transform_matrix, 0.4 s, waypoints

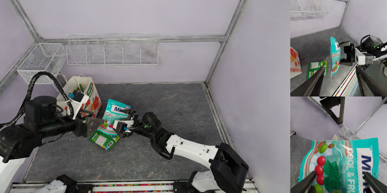R 250 67 287, 41 91 -2, 73 -32 61, 81. L 200 131 379, 52 -68 -51, -65 -70 28, 74. Camera -112 -59 881, 64 -1 -77, -2 -100 0
right matrix: -0.545 0.729 0.414 0.250 0.268 -0.317 0.910 0.067 0.794 0.607 -0.022 0.287; gripper: 0.081
left matrix: 0.550 -0.653 0.521 0.200 -0.188 -0.704 -0.684 0.131 0.814 0.278 -0.510 0.379; gripper: 0.074

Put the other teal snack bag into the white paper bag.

right matrix: -0.603 0.684 0.411 0.251 0.200 -0.369 0.908 0.069 0.772 0.629 0.086 0.318; gripper: 0.074
left matrix: 0.536 -0.635 0.556 0.228 -0.154 -0.721 -0.675 0.097 0.830 0.276 -0.484 0.336
